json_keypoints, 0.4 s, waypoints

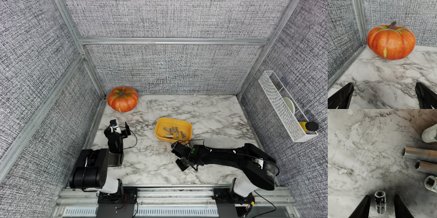R 171 -46 14, 18 14 -97, 61 -79 0, 35. L 366 350 124, 96 23 -18, 23 -97 0, 92. Camera -109 66 872, 63 0 -78, 0 -100 0
{"right": {"points": [148.9, -62.9, 130.8, 153.8, -24.4, 14.0, 187.5, -67.8, 14.0]}, "left": {"points": [251.2, 322.2, 145.4, 379.0, 295.7, 123.7, 352.9, 404.2, 124.1]}}

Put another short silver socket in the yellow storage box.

{"right": {"points": [148.9, -63.2, 132.7, 153.1, -24.4, 16.0, 187.0, -67.7, 15.8]}, "left": {"points": [251.3, 322.2, 145.5, 379.1, 295.7, 123.9, 353.0, 404.2, 124.3]}}
